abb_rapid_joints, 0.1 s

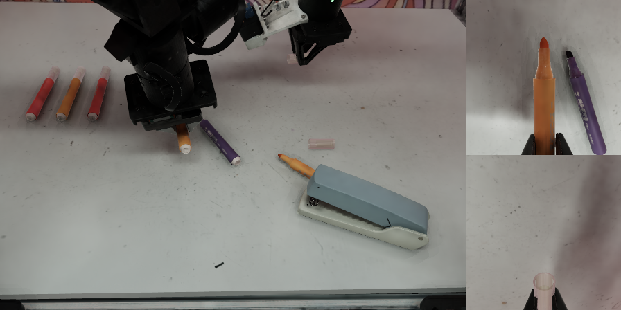R joints 26 114 91 -53 4 -77, 394 -122 85, 23 4 -97, 95 22 24, 14. L joints -48 99 61 -36 -12 -58, 265 60 51, 33 -7 -94, 19 -97 13, 14. Camera -142 9 411, 70 -4 -71, -2 -100 3
T_ROB_R: MoveAbsJ [26.2,114.3,90.9,-53.2,4.0,-77.5], vmax, fine, tool0;
T_ROB_R: g_MoveTo 13.9;
T_ROB_L: MoveAbsJ [-47.6,98.7,61.1,-36.0,-11.7,-58.0], vmax, fine, tool0;
T_ROB_L: g_MoveTo 14.4;

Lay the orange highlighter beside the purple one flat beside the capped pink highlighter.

T_ROB_R: g_MoveTo 0.0;
T_ROB_L: MoveAbsJ [-41.8,93.1,57.5,-28.6,0.8,-39.2], vmax, fine, tool0;
T_ROB_L: g_MoveTo 0.0;
